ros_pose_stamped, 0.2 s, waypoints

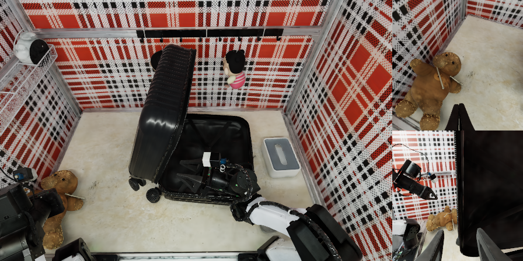R 214 -24 293, 21 95 23, 98 -20 -6, 44. L 150 372 260, 71 33 -62, 42 -91 0, 0. Camera -122 -67 885, 64 0 -77, -1 -100 -1
right_pose: {position: {x: 0.2136, y: -0.0241, z: 0.2932}, orientation: {x: -0.494, y: -0.372, z: -0.596, w: 0.512}}
right_gripper: {position: 0.0439}
left_pose: {position: {x: 0.1503, y: 0.3723, z: 0.2598}, orientation: {x: -0.879, y: -0.192, z: -0.426, w: 0.093}}
left_gripper: {position: 0.0000}

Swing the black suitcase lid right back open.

right_pose: {position: {x: 0.2117, y: -0.0211, z: 0.3088}, orientation: {x: -0.471, y: -0.359, z: -0.620, w: 0.514}}
right_gripper: {position: 0.0450}
left_pose: {position: {x: 0.1504, y: 0.3724, z: 0.2601}, orientation: {x: -0.879, y: -0.191, z: -0.426, w: 0.094}}
